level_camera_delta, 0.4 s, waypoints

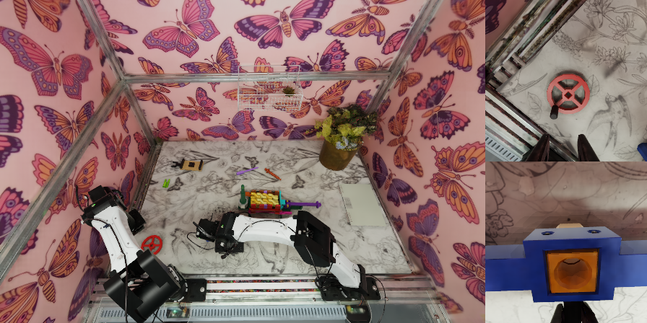R -59 850 258, 0 99 10, 100 1 -1, 11. L -395 734 277, -12 99 11, 70 1 71, 28. Camera 885, -1 78 63, 100 2 0

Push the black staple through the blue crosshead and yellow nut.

R501501503500500500498 L500500500500500500499
